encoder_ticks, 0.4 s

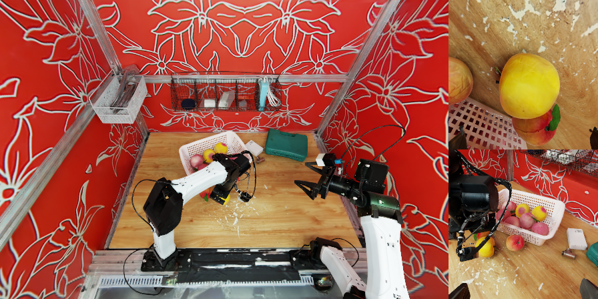R joints -14 46 60 -54 -59 -35, 212 -210 327, 60 74 -31, 78 -63 0, 88. L joints -48 104 85 -69 -13 72, 258 75 117, 18 12 -98, -87 49 -11, 98. Camera -132 74 869, 65 -1 -76, -1 -100 0
1888,2573,2733,1437,1371,1652,88,1503,3227,3020,1260,1898,2872,98

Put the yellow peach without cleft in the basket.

1888,2573,2733,1437,1371,1652,88,1508,3243,2949,1341,1900,2877,99
